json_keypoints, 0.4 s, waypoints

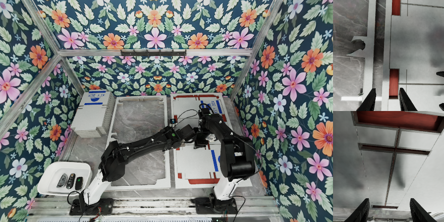R 309 -225 84, -1 29 -96, -99 -10 -2, 59. L 310 -111 118, 51 -5 -86, 4 -100 8, 36. Camera -107 -62 916, 62 0 -79, -1 -100 0
{"right": {"points": [309.8, -259.9, 198.6, 348.2, -221.0, 84.7, 269.2, -229.2, 82.9]}, "left": {"points": [248.2, -105.7, 220.9, 310.8, -139.1, 120.3, 308.5, -83.8, 115.8]}}

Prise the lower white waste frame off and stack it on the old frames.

{"right": {"points": [309.8, -260.2, 198.6, 348.5, -221.2, 84.6, 269.1, -229.5, 82.8]}, "left": {"points": [245.4, -107.5, 205.6, 301.3, -132.7, 98.7, 300.2, -76.5, 99.6]}}
